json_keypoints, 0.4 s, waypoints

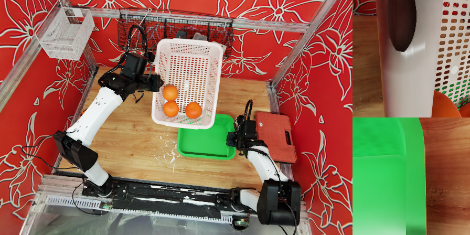R 294 -273 77, 54 12 -84, 0 -99 -15, 7. L 400 91 321, 61 -47 -63, -30 -88 36, 9. Camera -154 -16 971, 51 3 -86, 10 -100 2
{"right": {"points": [229.8, -287.3, 177.0, 294.1, -259.4, 78.6, 294.0, -285.7, 74.7]}, "left": {"points": [325.9, 147.6, 397.4, 395.3, 78.3, 326.7, 404.1, 103.9, 316.2]}}

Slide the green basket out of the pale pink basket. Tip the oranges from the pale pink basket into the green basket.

{"right": {"points": [183.1, -250.6, 190.9, 254.8, -221.3, 98.6, 255.0, -240.9, 94.7]}, "left": {"points": [327.9, 146.0, 411.3, 404.8, 79.1, 347.1, 411.3, 96.6, 339.9]}}
